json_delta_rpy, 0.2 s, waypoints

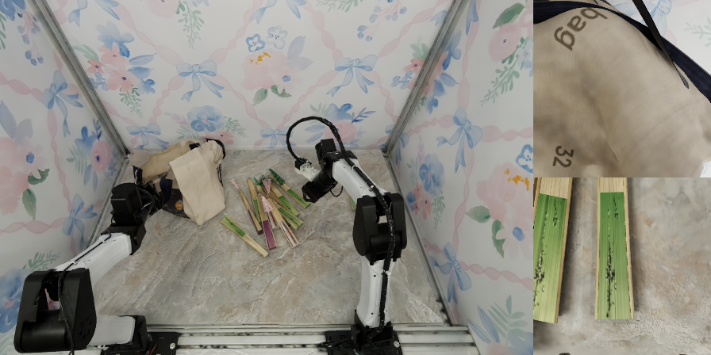R 456 -208 83, 23 20 -95, 66 -75 0, 57. L 426 330 178, 94 10 -33, 25 47 85, 7. Camera -120 -40 889, 63 0 -78, -1 -100 0

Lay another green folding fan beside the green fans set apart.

{"right": {"position": {"x": -0.8, "y": 9.6, "z": 15.0}, "rotation": {"roll": 1.5, "pitch": -1.0, "yaw": 1.4}, "grip": 0.62}, "left": {"position": {"x": 0.1, "y": 0.0, "z": 0.3}, "rotation": {"roll": 0.0, "pitch": -0.1, "yaw": 0.0}, "grip": 0.00}}
